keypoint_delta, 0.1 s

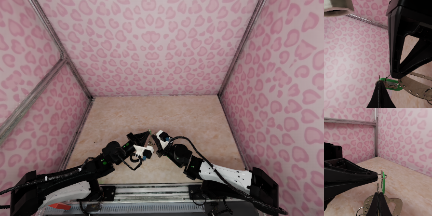R -49 637 331, -73 3 69, 69 -1 73, 2. L -84 620 343, 71 1 70, 21 95 -22, 1. Camera 885, -1 77 64, 100 1 0

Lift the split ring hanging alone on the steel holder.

R499500501504498504498498498 L500500500500496500501504498
